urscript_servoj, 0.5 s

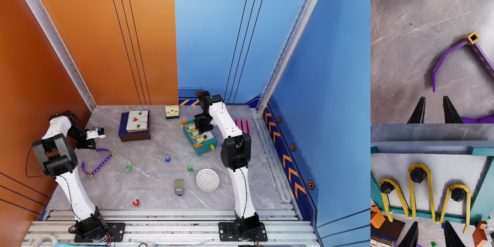R joints 16 136 135 -81 -12 80, 461 -137 126, 9 23 -97, -89 -42 -19, 33. L joints 25 129 110 -72 15 97, 407 453 59, 9 -24 -97, -94 -33 0, 23. Camera -134 -58 879, 65 0 -76, 0 -100 0
servoj([0.2852, 2.3680, 2.3633, -1.4207, -0.2104, 1.4035]) # right
rq_move(164) # right
servoj([0.4444, 2.2565, 1.9182, -1.2624, 0.2673, 1.6852]) # left
rq_move(192) # left

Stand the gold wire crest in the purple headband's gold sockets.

servoj([0.2859, 2.3315, 2.3129, -1.4249, -0.2069, 1.4038]) # right
rq_move(161) # right
rq_move(189) # left
